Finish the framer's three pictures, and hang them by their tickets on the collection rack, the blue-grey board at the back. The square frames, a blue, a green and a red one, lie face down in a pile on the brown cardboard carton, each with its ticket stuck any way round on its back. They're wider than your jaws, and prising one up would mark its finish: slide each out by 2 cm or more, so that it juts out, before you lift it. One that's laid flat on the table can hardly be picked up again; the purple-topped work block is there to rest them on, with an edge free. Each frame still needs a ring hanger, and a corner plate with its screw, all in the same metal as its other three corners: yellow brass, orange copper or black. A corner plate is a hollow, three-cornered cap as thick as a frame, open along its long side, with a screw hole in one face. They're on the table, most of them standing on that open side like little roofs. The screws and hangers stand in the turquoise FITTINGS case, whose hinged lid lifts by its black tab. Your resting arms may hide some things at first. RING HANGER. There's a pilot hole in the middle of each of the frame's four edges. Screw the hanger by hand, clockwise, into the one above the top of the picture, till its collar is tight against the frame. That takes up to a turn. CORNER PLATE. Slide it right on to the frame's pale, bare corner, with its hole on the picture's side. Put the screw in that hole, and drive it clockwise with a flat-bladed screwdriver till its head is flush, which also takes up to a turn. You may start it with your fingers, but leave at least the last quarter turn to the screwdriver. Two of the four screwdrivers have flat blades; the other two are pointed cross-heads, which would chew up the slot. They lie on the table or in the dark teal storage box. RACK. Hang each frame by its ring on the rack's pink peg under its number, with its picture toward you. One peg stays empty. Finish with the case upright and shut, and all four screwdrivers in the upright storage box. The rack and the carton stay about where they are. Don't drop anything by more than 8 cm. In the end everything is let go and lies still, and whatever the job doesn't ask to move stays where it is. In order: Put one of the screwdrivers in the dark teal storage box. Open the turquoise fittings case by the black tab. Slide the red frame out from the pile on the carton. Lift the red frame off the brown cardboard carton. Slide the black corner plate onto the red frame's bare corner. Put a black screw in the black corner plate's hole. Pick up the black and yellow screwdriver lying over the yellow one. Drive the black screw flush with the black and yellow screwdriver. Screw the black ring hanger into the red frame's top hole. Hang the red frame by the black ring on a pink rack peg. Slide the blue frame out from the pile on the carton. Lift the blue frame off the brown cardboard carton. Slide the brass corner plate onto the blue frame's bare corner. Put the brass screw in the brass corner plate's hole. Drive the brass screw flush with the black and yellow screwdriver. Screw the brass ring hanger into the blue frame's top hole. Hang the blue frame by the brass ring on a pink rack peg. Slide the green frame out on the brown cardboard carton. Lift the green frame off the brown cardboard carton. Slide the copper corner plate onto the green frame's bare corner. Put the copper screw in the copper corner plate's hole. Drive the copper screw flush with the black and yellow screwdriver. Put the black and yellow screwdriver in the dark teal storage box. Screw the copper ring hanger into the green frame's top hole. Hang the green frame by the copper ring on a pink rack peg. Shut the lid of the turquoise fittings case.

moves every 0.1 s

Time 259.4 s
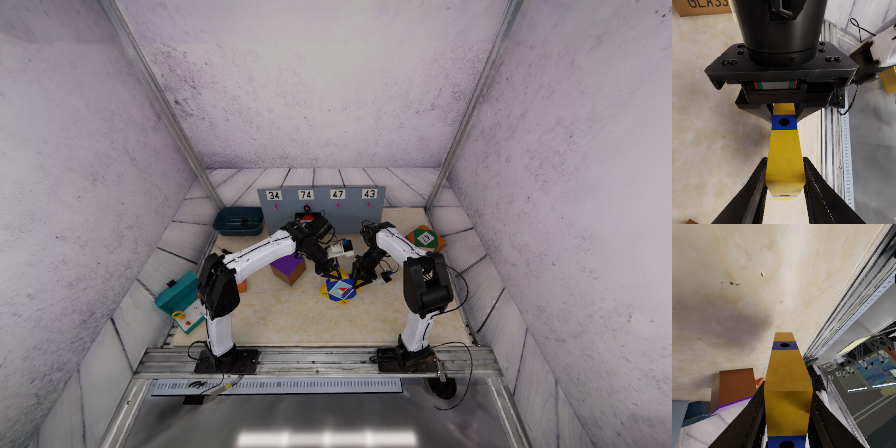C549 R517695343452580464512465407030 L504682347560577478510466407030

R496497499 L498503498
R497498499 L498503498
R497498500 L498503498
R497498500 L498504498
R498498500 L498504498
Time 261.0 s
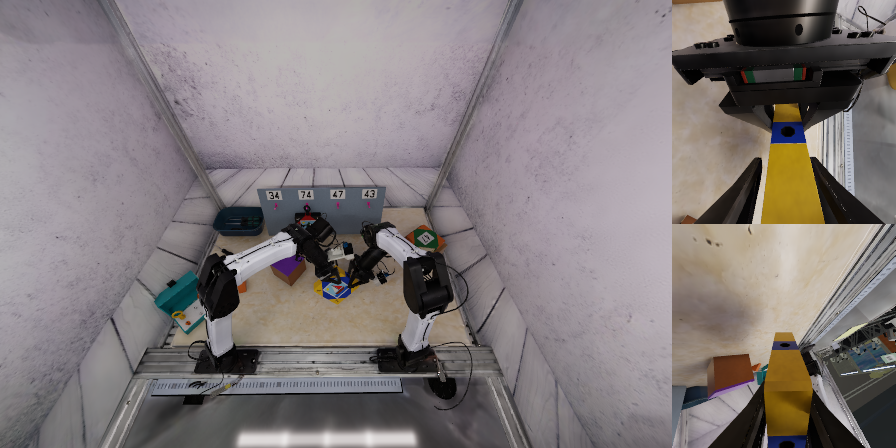C549 R512692343441572463514464408030 L504684346557579479511467406046

R514511502503498488490 L501494503
R515512502503498488490 L502493502
R515512502503498488490 L502494501
R514511502503498489490 L502494501
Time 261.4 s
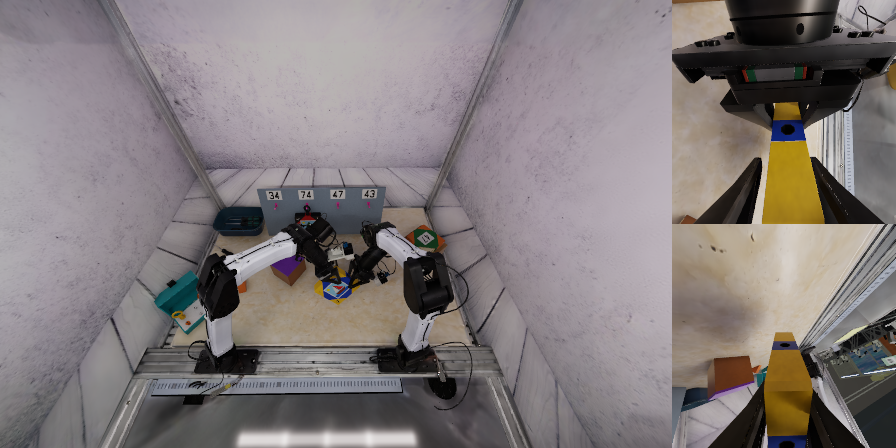C549 R513692343443574463514465407030 L504684346557579478511467406046

R512509502502499491490 L502494501
R509507502502499493490 L502494501
R507505501501499495490 L501495502
R505504501501499496490 L501496501
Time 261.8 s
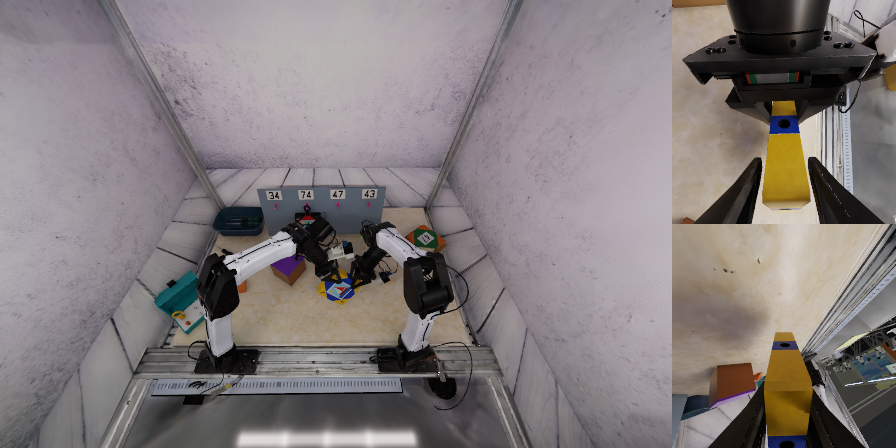C549 R515694343448578464513466407030 L504683346559578478510466407046

R502502501 L501498501
L501498500
hold
hold
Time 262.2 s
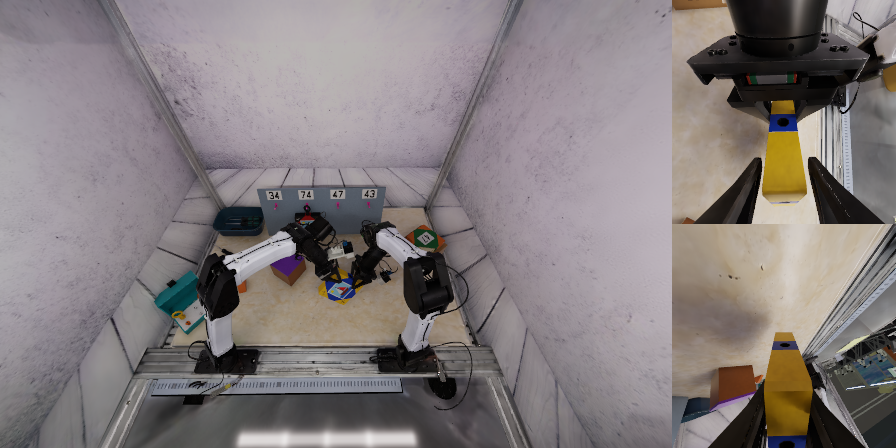C549 R516694343450579465513466407030 L504683346559578478510466407046

hold
L494492501
L488485503
L483479504
L479475503500502500500
L477476504502502500500
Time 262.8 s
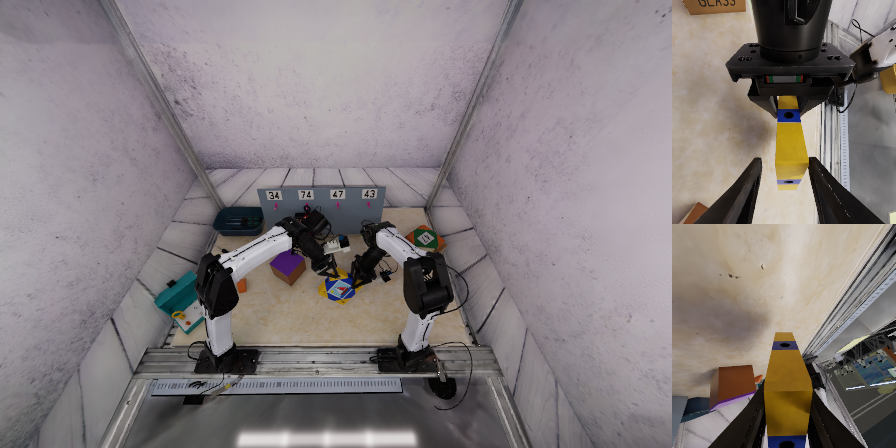C549 R516694343450579465513466407030 L500678350560578479512466407046

L476477507504502500500
L471487511505499502500
L466492515507497503500
L452499521509495506500
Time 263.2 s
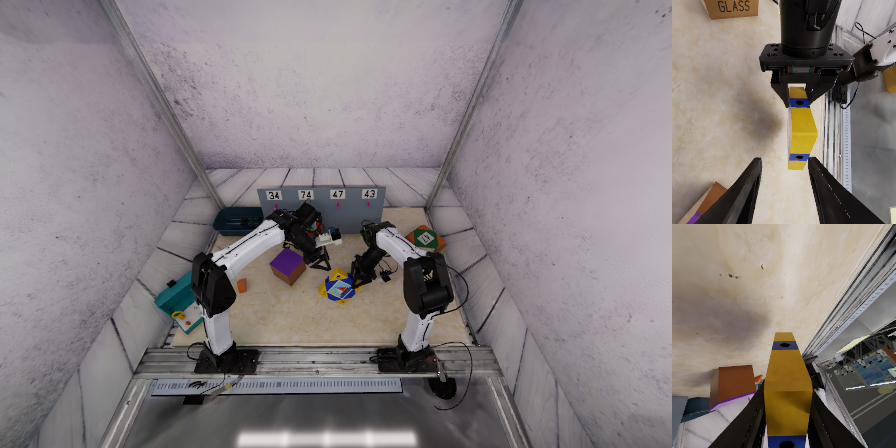C549 R516694343450579465513466407030 L493675355560578483515468406046

L440506526511493509500
L426513528511490512500
L419516528511489514500
L414517523510489515478
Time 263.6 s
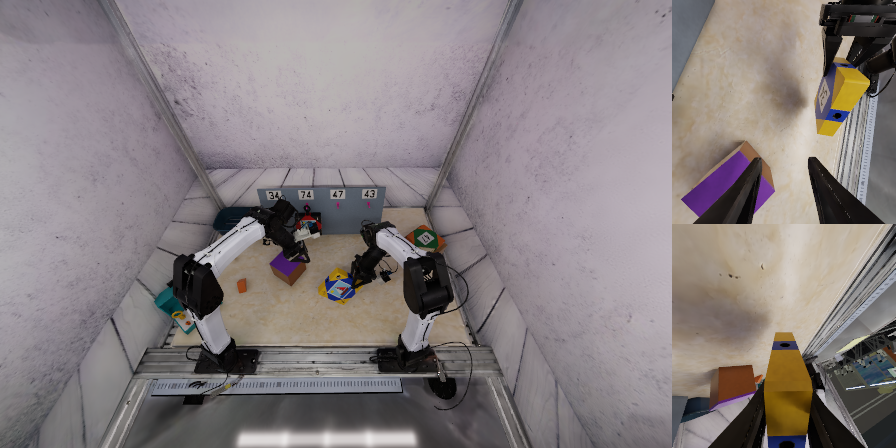C549 R516694343450579465513466407030 L471678365554584497531477408041

L413516519510489516478
L411516510509489517488
L411516504508490518500
L411517497506490518500
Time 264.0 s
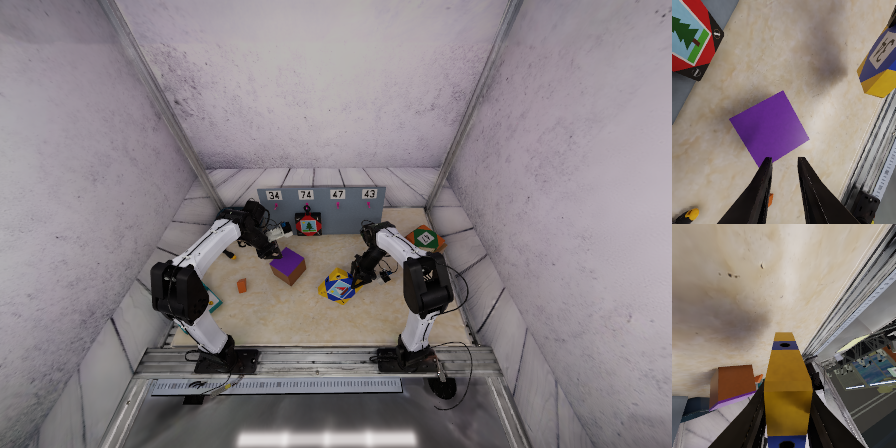C549 R515694343450579464513466407030 L443683370541591510548487413024

L411517492505491519500
L412519482503491520500
L413519475501491520500
L416519466499491520500
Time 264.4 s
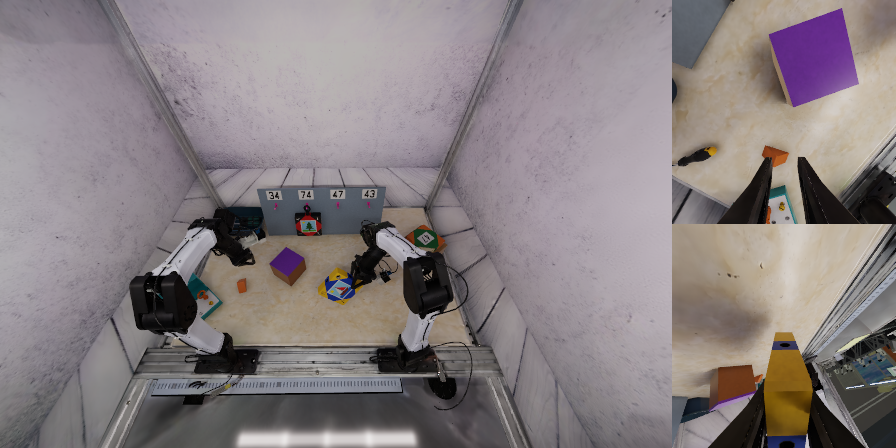C549 R515694343450579464513466407030 L415689365525596516562496422024

L418518461497491520500
L423519452495491520500
L427520446493491519500
L437519442492491518500
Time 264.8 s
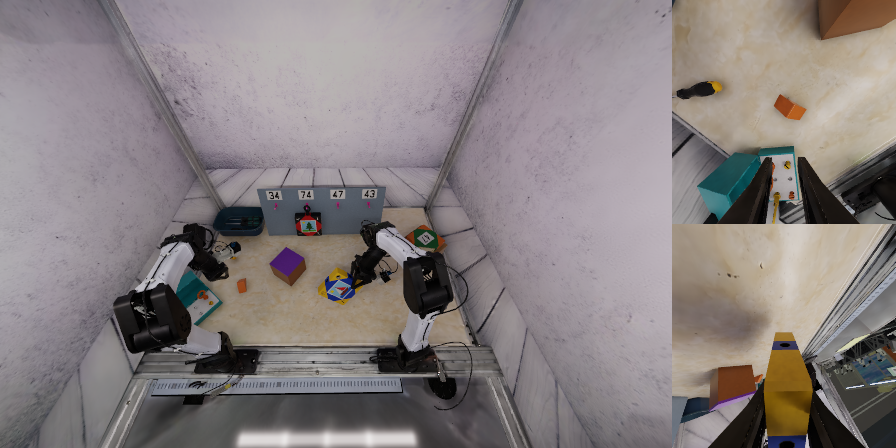C549 R515694343450579464513466407030 L390694352508599514574504433024

L444518441491491516500
L458522455494494513500
L468527469496495510500
L484531479496499506500
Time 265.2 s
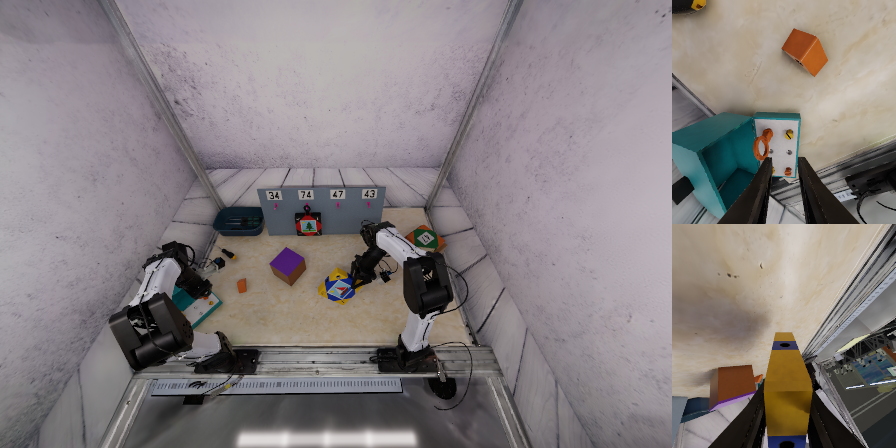C549 R515694343450579464513466407030 L378701339497600509581508442024

L495532483495501503500
L498522488495502502500
L498513492496502502500
L497507494497502502500
